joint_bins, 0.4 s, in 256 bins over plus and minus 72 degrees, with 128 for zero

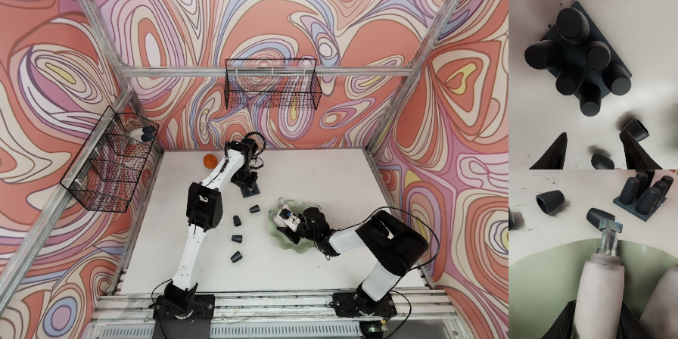R joints 35 99 25 39 -17 -18, 286 -49 34, 48 68 -55, 85 -52 10, 41. L joints -24 141 135 -80 1 -1, 448 102 83, 5 -4 -100, -39 -92 2, 54. Camera -119 65 896, 63 0 -78, -1 -100 -1

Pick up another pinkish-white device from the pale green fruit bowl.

128 128 128 128 128 128 108 128 128 128 127 128 128 146
